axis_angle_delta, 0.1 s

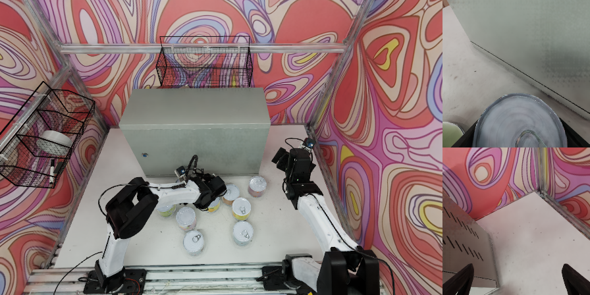R 378 -342 203, 87 -24 -44, -38 -88 -28, 93. L 344 95 50, 65 52 -56, 61 -79 -3, 75. Camera -119 -64 880, 63 -1 -78, -2 -100 -1

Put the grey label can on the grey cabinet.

right position: 0.0 0.0 0.0
left position: 0.0 0.0 5.7; rotation: -0.58 0.45 -0.68 0.3; gripper: 5.8
